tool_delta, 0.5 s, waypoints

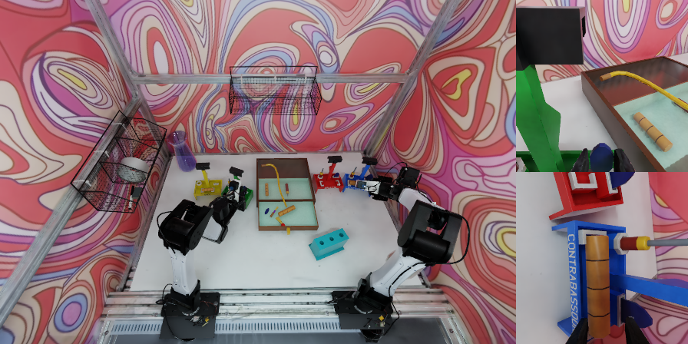R 497 781 570, -19 66 73, 18 -70 69, 28. L -74 783 550, 42 12 90, 91 -2 -42, 17. Camera 885, -1 77 64, 100 1 0

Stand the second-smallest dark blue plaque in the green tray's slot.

R500500500500500500499 L486500504501499500495
